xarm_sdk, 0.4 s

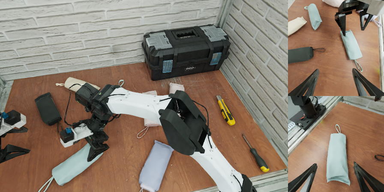R 257 151 83, -38 59 -71, 86 51 -4, 91. L 298 329 142, 15 -63 -77, -97 -24 1, 81. Camera -41 -1 701, 61 -13 -78, -21 -98 0
right.set_servo_cartesian([257.0, 151.2, 83.2, -177.2, -44.5, 118.7])
right.set_gripper_position(817)
left.set_servo_cartesian([298.5, 329.0, 141.9, 179.4, -40.0, -75.7])
left.set_gripper_position(734)

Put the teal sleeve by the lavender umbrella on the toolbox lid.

right.set_servo_cartesian([252.6, 165.9, 25.6, -178.0, -44.3, 120.1])
right.set_gripper_position(809)
left.set_servo_cartesian([298.3, 329.0, 142.0, 179.3, -40.0, -75.6])
left.set_gripper_position(730)
